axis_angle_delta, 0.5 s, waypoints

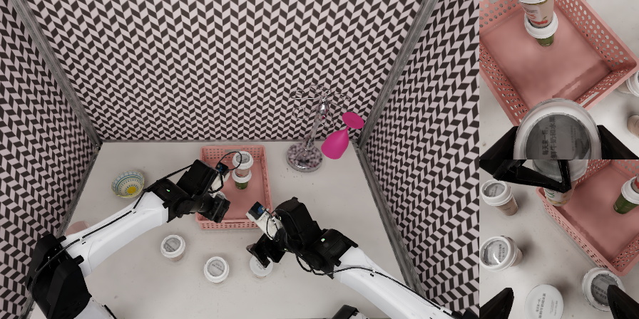R 225 -92 164, 43 54 -73, 79 -62 1, 93. L 331 36 170, 47 -32 -82, -57 -82 -1, 72. Camera -104 -26 884, 64 -1 -76, -1 -100 1

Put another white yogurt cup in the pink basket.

right position: -7.7 6.3 -3.0; rotation: 0.03 0.00 1.00 10.6; gripper: 9.4
left position: 6.0 -8.3 0.0; rotation: -0.42 -0.50 0.76 2.8; gripper: 6.9
